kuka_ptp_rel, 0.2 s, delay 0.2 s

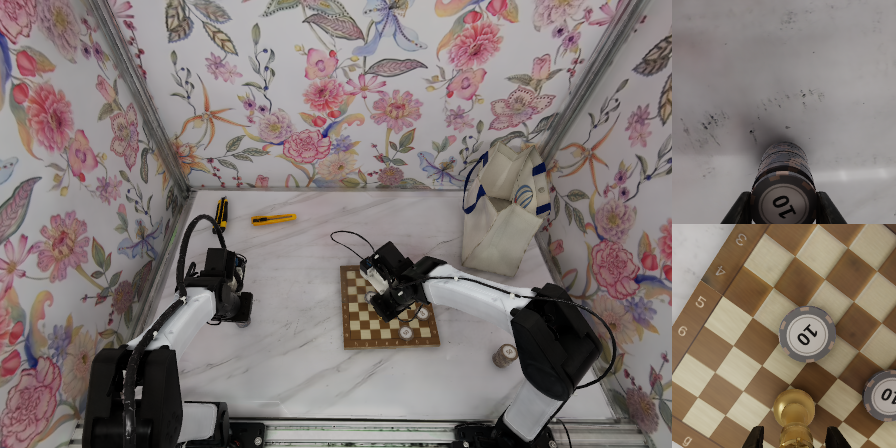R joints 39 101 67 -39 1 2, 289 -64 66, 24 17 -96, 62 -79 2, 37. L joints -1 78 43 -38 0 3, 273 299 65, 31 -1 -95, -6 -100 -1, 38. Camera -123 54 888, 64 1 -77, 1 -100 0

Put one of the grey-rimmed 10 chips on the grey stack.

R: PTP_REL {A1 0.08, A2 0.02, A3 -0.02, A4 0.09, A5 -0.13, A6 -0.10}
R: GRIP(33.9)
L: PTP_REL {A1 0.27, A2 0.08, A3 0.01, A4 0.07, A5 0.18, A6 0.21}
L: GRIP(29.8)
